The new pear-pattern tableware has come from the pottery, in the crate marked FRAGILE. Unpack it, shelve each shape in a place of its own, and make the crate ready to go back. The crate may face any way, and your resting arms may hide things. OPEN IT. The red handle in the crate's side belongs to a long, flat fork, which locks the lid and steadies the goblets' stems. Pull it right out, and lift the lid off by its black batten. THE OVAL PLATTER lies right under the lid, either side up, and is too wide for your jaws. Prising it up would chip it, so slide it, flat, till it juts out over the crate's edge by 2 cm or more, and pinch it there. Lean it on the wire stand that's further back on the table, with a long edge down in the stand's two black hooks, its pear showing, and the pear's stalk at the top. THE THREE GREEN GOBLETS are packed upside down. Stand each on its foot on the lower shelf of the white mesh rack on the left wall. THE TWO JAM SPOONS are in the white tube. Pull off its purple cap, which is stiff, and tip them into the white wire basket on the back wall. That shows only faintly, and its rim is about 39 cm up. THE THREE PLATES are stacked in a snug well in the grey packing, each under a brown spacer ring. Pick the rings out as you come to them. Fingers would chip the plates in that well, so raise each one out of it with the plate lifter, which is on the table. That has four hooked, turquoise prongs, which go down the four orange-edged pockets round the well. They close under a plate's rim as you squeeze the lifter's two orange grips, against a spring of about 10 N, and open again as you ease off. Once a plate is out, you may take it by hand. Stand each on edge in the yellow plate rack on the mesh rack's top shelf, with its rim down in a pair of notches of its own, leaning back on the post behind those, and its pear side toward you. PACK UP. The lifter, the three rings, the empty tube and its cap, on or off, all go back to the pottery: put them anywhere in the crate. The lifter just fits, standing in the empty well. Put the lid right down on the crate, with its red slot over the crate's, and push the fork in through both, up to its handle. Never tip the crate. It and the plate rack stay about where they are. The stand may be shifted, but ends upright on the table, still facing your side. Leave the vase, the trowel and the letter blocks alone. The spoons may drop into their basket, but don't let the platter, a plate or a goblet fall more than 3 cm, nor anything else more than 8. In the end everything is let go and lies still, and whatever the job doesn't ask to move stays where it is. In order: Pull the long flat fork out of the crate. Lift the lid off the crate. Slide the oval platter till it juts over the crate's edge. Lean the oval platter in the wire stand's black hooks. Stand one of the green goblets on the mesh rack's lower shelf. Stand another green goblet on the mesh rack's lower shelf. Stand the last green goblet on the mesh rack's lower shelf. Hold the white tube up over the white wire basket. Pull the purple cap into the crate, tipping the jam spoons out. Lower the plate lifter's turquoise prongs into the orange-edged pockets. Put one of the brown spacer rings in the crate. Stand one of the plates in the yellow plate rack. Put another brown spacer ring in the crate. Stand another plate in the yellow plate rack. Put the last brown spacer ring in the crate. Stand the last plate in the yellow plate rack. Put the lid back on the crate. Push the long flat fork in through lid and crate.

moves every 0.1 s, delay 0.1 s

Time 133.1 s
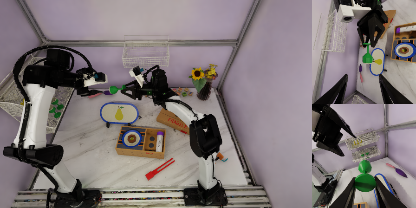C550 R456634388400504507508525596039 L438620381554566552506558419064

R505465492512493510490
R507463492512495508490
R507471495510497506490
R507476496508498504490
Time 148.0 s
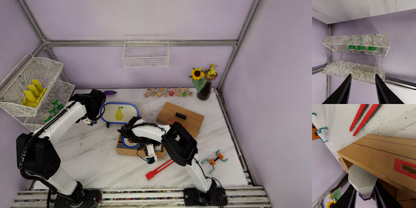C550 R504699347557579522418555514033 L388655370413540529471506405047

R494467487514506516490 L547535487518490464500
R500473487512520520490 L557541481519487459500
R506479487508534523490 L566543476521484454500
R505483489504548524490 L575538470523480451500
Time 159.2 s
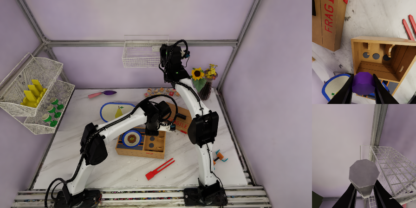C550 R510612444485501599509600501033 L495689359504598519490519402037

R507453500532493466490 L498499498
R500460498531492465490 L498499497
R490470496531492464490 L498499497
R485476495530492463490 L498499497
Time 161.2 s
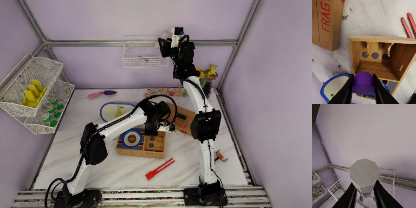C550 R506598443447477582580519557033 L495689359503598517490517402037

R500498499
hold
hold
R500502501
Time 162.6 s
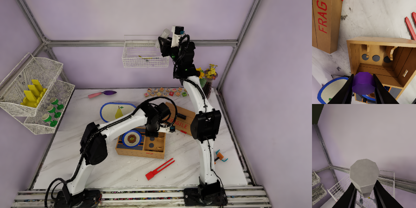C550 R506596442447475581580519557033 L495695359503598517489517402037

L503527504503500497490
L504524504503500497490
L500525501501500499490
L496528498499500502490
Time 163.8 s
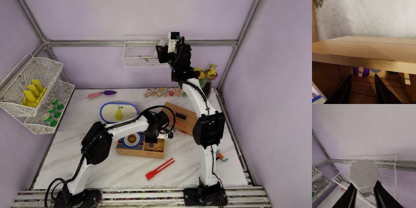C550 R503605435449495586584519551032 L494707358501599515489515402045

R473530422504485440490 L478437504501495498500
R474550425502484438490 L455451505499490500500
R487566435500484438490 L430468509498485502505
R497575442499484438490 L419478512499482503505
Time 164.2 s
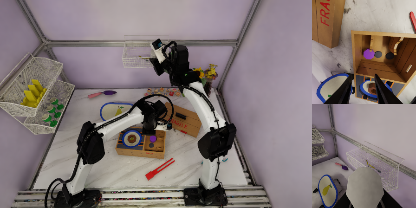C550 R494610413442521578573471562031 L488690362503598518495518402045

R504575443499482440490 L416488512500480502507
R507571441499480442490 L420492513502480501500
R512567439499477443490 L422496514504479499505
R514562439499474444490 L424498515505479498500
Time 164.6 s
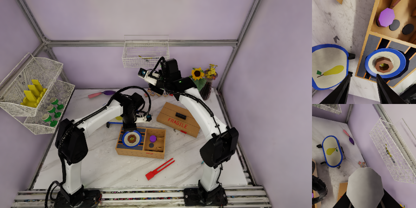C550 R491634397451556566533442574031 L461689368497599514517515402053

R519559441498472445490 L422501510504477498500
R523557442496471445490 L420503505503477499500
R527558442494469445490 L447501501503485500500
R528559441492467444490 L476497499503493500500
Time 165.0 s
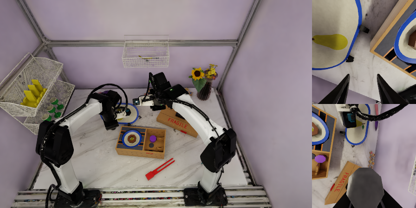C550 R492654381470580552479442579031 L433691371493599513542515411055

R531554443491466444490 L499494499504499500500
R533546447491465444490 L505494496503501499500
R533541452490464444490 L504494495
R534541455489463442490 L503494495
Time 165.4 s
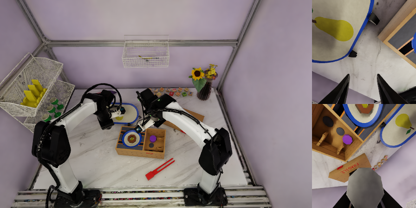C550 R497670364499592540431471566031 L429691372493599514546516413055

R532539454487463443490 L502495495
R530534454486462444490 L501496497
R523529464485468452490 L500500498
R518527475485475459490
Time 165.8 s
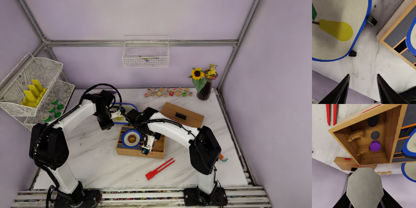C550 R500684351530588536408516536031 L430690371493598516545517413055

R518522488487485470490
R517516494490492479490
R516506496493495486490
R517502495495497489490
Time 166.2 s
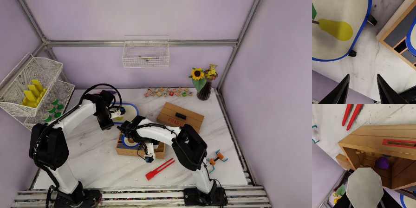C550 R501694348546583532411541520031 L430690371493599516546517413055

R517499494496497490490
R516498493497497490490
R516498493497498490490
R516498493496498491490
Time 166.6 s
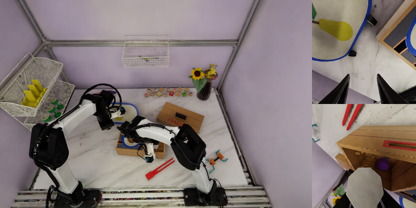C550 R501694348546583532411542519031 L430690371493599516546517413055

R516498493496498491490
R515498493496498491490
R515498493497498491490
R512498494497499493490
R508499496498499495490
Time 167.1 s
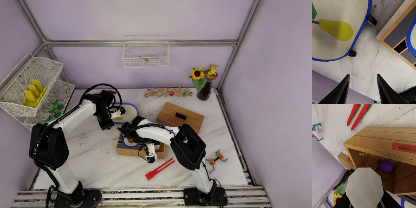C550 R503694348550581531413547517031 L430690371493598516546517413055

R504499498
hold
hold
hold
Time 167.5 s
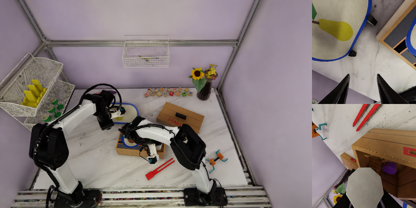C550 R505694347553579531415550516031 L430690371493598516546517413055

hold
R498505503501499500490
R496510506502498500490
R496515506502498500490
R495518506502498501490
R496519505
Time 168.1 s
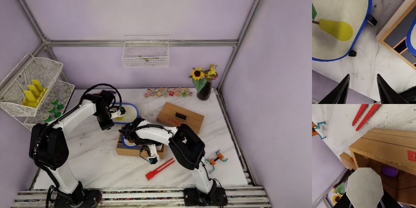C550 R505696347554578532416552514031 L430690371493598516546517413055

R497519503
R499519501
R500517499500501501490
R499512499
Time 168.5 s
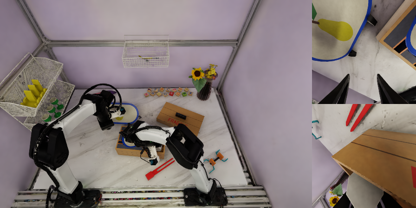C550 R505701348553578534416552513031 L430690371493598516546517413055

R499510498
R498510497498502502490
R498510497498502502490
R498510497498502502514
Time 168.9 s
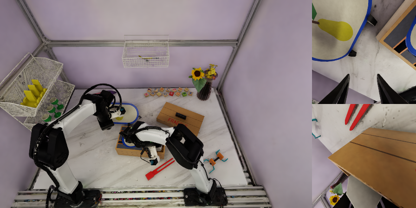C550 R505701348553577535416552513031 L430690371493598516546517413055

R498510497498502502507
R498509498498502502500
R501502498
R499497501
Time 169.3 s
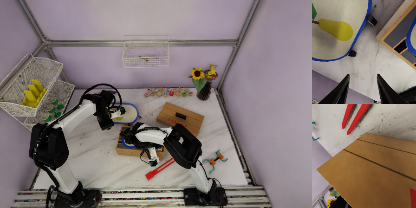C550 R505704347554578532416552513038 L430690371493599516546517413055

R499496501
R500496502
R501490498500501499506
R502485494499501497506
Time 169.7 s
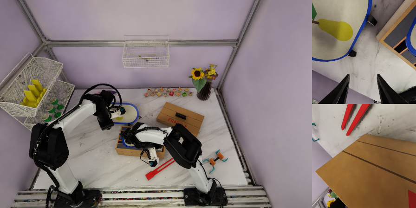C550 R505705347553579532416552513039 L430690371493599516546517413055

R496476490
R491469487499500497500
R491463489501506504500
R491462490503512511500
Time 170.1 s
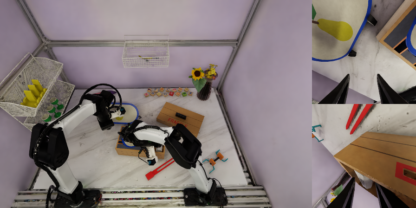C550 R503699347554579530416551516043 L430690371493599516546517413055

R523469490504528517507 L523497485495510500500
R552473488505542521507 L547495469490520499500
R575478486506553524511 L564491460488527498505
R577483486507557525507 L567487460488528496505
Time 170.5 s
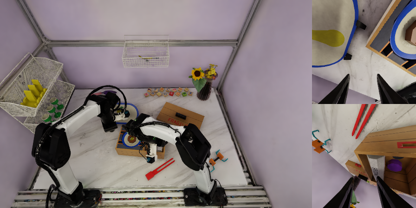C550 R512691344549585518418538542051 L438690366494599512535513407056

R568491483509556526512 L565485469491526495500
R560496484511555527508 L565485476494524494500
R554500486512555527513 L548499481495518496500
R550502489514555527509 L529511482495512498500
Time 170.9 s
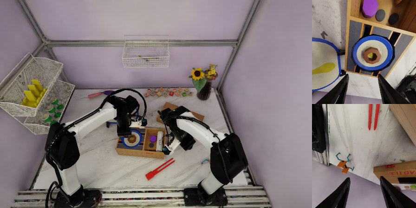C550 R540687338533594498454519587066 L461688357500600507507507400060

R544504492516555527512 L508514489495505499500
R540505494517555526508 L500513496497502499500
R535505499519555526510 L499509499
R533504502520554526507 L498506500499500498500
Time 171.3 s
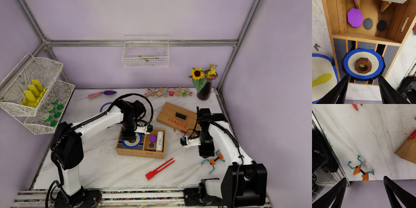C550 R560688332508600496515502599081 L466692353500600503500503400060

R534504506521553523505 L499503501
R536502509522552520500
R532507509520542515500 L500498502
R528512507517534510500 L499498501
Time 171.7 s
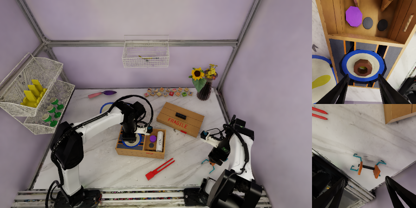C550 R575691328489599512571499570087 L466693353500600503499503400060

R514516509512518506500 L499498500
R505516512509507503500 L498498500
R501512514508500500500 L499498500
R501510512506500500500 L499498499
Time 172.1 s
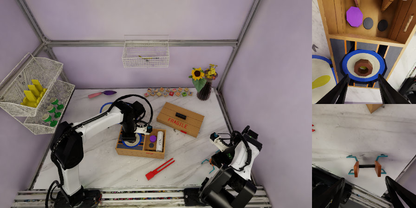C550 R579697325485597520585503552087 L466693354501600502500502400060

R503505512506499499500 L500498499
R504501513506499498500 L500498499
R504499512506499498500 L500498500
R503498511506499498500 L500498500
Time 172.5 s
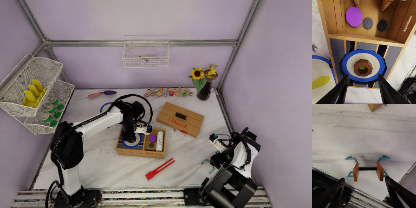C550 R579699326484597520585503552087 L466694354501600502500502400060

R502498511506499498500 L500498500
R502498510505499499500 L500498500
R502498509505499499500 L500498500
R501498507503499499500 L500498500
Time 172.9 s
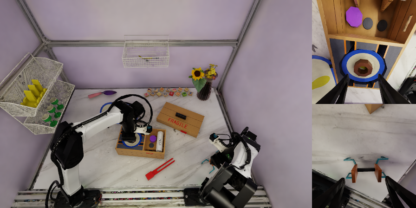C550 R579699327484596523585502552087 L466694354501600502500502400060

R501498504 L500498500
R500499502 L500498500
L500498500
hold
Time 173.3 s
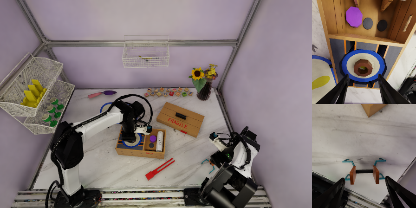C550 R579699328485596525585500553087 L466694354501600502500502400060

hold
R501507501501501499500 L502506502
R502514501 L504514504501500499500
R501518500 L502519503
R501517500 L501521501500500501500
R501515500500500500491 L501515502
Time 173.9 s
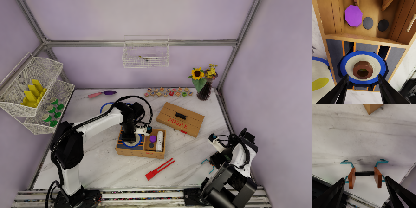C550 R579702328485596525585499553087 L465696353502600502500502400060

R500514499499500501491 L503510503
R500510499499500501494 L502509503
R500506499 L501509502
R500503499500500500482 L501509501
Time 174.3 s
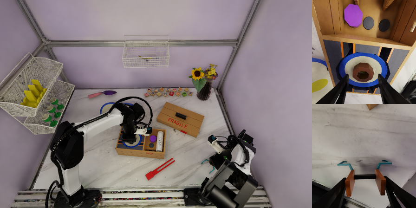C550 R579705328485596525585499552078 L466697354502600503500503400060

R499503499500500500482 L501509501
R499503498499500501490 L500509501
R500503498 L500508500
R500503498 L500507500
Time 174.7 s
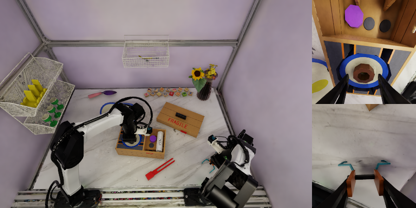C550 R579705328485595526585499552063 L466698354502600503500503400060

R500503498 L500504500
R500502498
R499502498
R494485493497500503500
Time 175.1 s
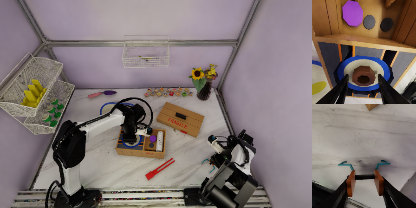C550 R579705328485595526585499552062 L466699354501600502500502400060

R488467487494500505500
R494450493497500502500
R503439503502500498500
R503456502502500497500
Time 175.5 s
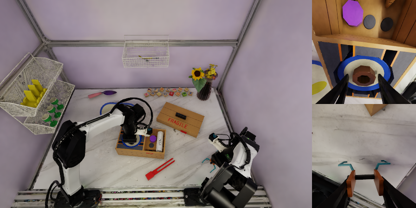C550 R578697328484596525585501552062 L466699354501600502500502400060

R499476497
R495491493497500502500
R497493494
R499493497
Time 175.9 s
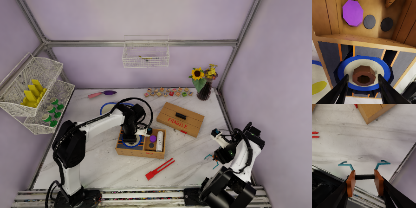C550 R579690329485595525585500553062 L466699354501600502500502400060

R500493498
R501493499
R501495500
R501497500
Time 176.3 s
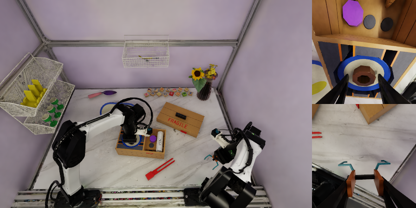C550 R578689328484596525585501553062 L466699354501600502500502400060

R501498500
hold
hold
hold
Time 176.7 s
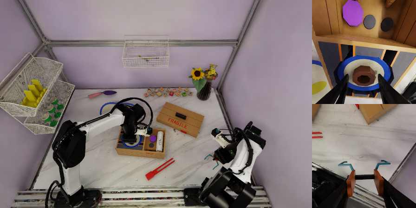C550 R578689328484596525585501553062 L466699354501600502500502400060

hold
hold
L500500500500500500473
L500500500500500499473
L500500500500500499486
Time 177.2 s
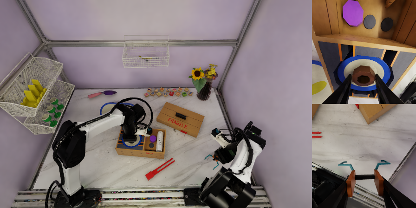C550 R579689328484596525585500552062 L466699354501600502500502400047

L500500500500500500487
L501500499500500500488
L500500499500500500487
L500500500
hold
L497481495498499500490
L494462490496499501490
L508459484493500501490
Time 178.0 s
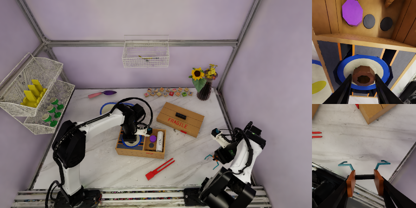C550 R579689328484596525585500553062 L465698354500600501500501400047

L523464477490502500490
L546482471488506500490
L565500466485509501490
L568515474488509499490
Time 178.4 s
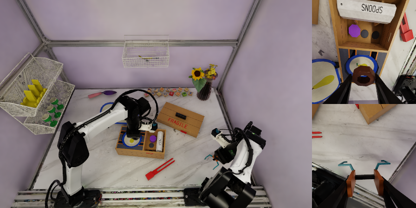C550 R579689328484596525585500553062 L476686351503600498496498400047

L563520483492507497490
L533528489494503498490
L512534493496501500490
R497493513494508500500 L499538494496499501490
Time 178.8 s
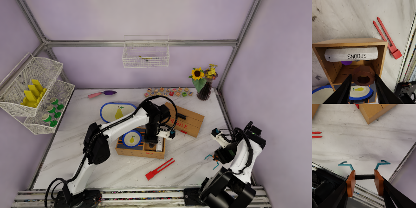C550 R579689328484596525585500553062 L495694346503600491487491401047

R493486526488517501500 L500539497
R486481539486520501500 L502533498498500499490
R482482540486522501500 L501530498498500499490
R475485538487523499500 L501521498498500499514
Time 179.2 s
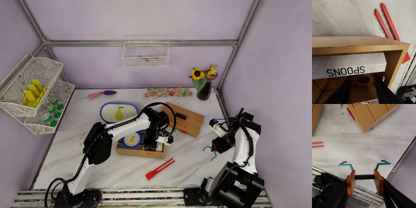C550 R576683339487597520588502547062 L493705344500599488488488402047

R470486538488523498500 L501515498498500500507
R462488537489523497500 L502509499
R458490536491523496500 L501508497
R451492533493523495500 L495488492496500502500
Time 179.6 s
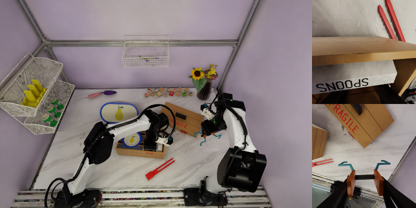C550 R565676355491599514593503535062 L492708344500599488488488401053

R447494531494523494500 L489468488494500504500
R440496527496523494500 L495450503503499502500
R436498524498523493500 L504438518512499498500
R431500516499523494500 L488439514525500501495
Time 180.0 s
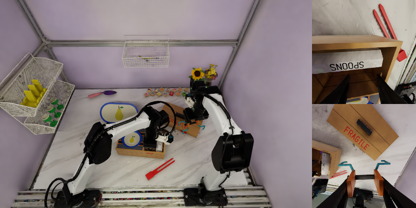C550 R544672368497599513597500523062 L493700345500599488488488401053

R427501512501523494500 L468442502534502507495
R423503504503523495500 L445443484543503512493
R421505498504523495500 L443437479550506510495
R419507488506523496500 L442438479555506509492
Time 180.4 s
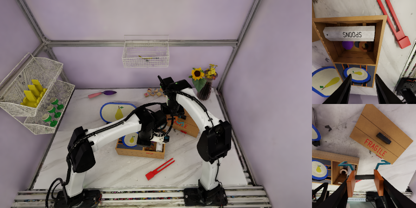C550 R515671372501599517599498511062 L482685341492598517484515403046

R418509482507523497500 L441440484557504508494
R415511473508520500500 L438443486557503508492
R411511469510518503500 L434444485557502508495
R425517467509514503500 L447451481552507506492
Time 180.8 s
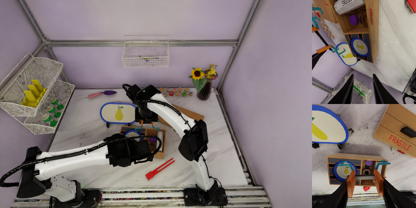C550 R483671364501597523600500499062 L464670328489578562469556423036

R438522469507510503500 L460457476546513505495
R471525483504509500500 L477468487533510503500
R492523499504509499500 L486476499522504500500
R506519509503509498500 L490480509514499497500
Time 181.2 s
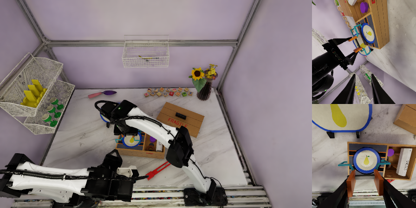C550 R463676351498596526600503496062 L454662318496550586456577453030

R510517510503507497500 L493485508510499498500
R507507509504505498500 L494488506507500499500
R505503508504504499500 L494489505506500499500
R504499507504503499500 L495491504505500500500
